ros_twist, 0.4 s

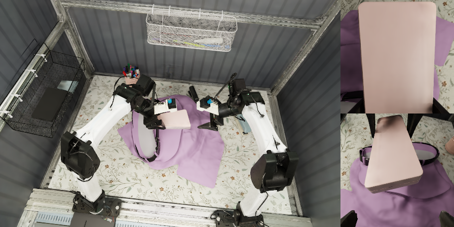R 359 -99 249, 3 80 -61, 99 8 15, 93. L 337 61 221, 7 -57 -82, -99 -17 4, 67. Camera -97 4 971, 53 3 -85, 10 -100 3

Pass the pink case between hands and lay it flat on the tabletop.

right_twist: {linear: {x: 0.000, y: 0.010, z: -0.001}, angular: {x: 0.00, y: 0.00, z: 0.05}}
right_gripper: {position: 0.094}
left_twist: {linear: {x: 0.001, y: -0.013, z: -0.006}, angular: {x: 0.01, y: 0.00, z: -0.04}}
left_gripper: {position: 0.060}
